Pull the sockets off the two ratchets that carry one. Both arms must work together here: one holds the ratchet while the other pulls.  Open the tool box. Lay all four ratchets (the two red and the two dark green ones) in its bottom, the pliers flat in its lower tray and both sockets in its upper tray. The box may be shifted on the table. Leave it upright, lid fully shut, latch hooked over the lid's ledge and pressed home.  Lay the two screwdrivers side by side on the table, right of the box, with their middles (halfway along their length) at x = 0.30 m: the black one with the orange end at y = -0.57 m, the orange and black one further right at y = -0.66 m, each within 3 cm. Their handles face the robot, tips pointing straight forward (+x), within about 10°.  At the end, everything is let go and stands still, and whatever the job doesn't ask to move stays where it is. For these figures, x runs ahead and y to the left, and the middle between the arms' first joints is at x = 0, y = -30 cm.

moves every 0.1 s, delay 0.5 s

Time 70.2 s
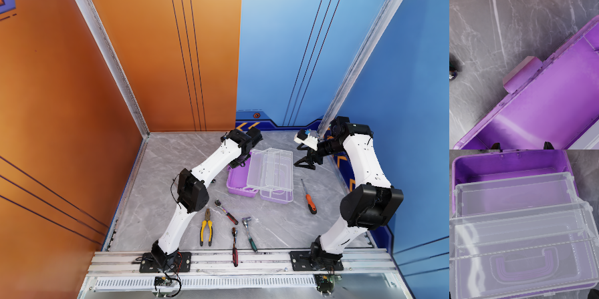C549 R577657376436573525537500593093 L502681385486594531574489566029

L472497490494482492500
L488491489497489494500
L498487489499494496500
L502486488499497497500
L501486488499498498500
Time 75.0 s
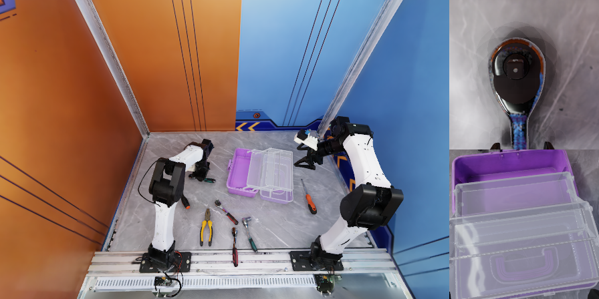C549 R577657376436573525537500593093 L467717384492600504525498597029

hold
L500499500500500500471
L500499500500500500471
L500499500500500500488
L500499501500500500490
L500499500500499500490
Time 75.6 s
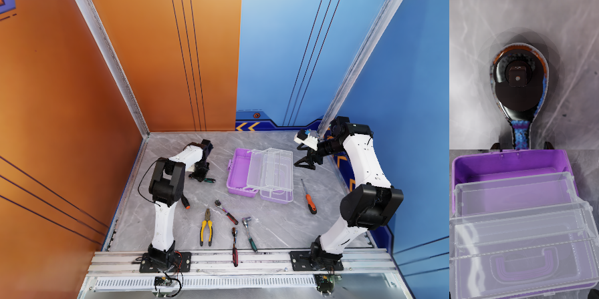C549 R577657376436573525537500593093 L466717384492600504525499597029

L500499500500499500490
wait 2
L500486500
L500473500
L500455500502511501490
L500440501504522502490
L504432499505535503490
L509423498507543504490
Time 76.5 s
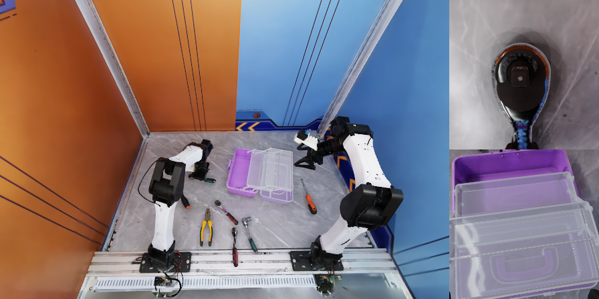C549 R577657376436573525537500593093 L466717384492600503525499597011

L524433500509548504490
L539447498508551505490
L554465498508553506490
L562475501508553506490
L565483505509552505490
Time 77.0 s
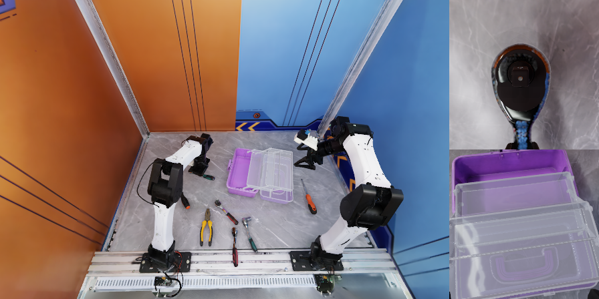C549 R577657376436573525537500593093 L467702385492600506547499588011

L566489509509550506490
L561492509508547506490
L559490509508545505490
L546488508508536503490
L535487506507529502490
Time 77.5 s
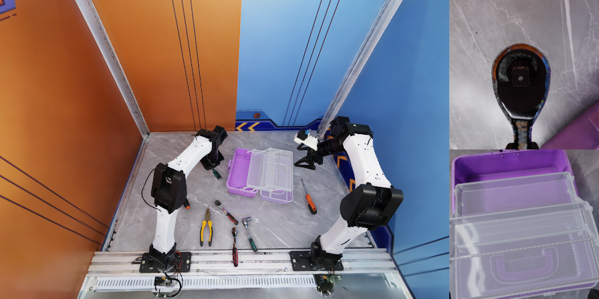C549 R577657376436573525537500593093 L489690384498599517591495542011

L522489504506520502490
L516489504505515501490
L510490503504509500490
L508490504504506499490
L506490504504503498490
